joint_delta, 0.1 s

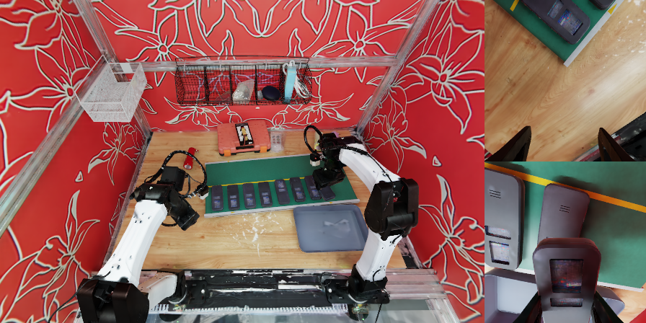R joints 10 112 94 -74 1 -9, 360 -249 99, -1 -1 -100, 32 -95 1, 47. L joints -6 68 58 -68 3 40, 220 272 140, 20 -8 -98, -71 -70 -9, 66. Camera -99 63 864, 61 2 -79, 0 -100 -2

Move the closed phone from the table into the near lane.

R455543556477492546456 L500500500500500500501
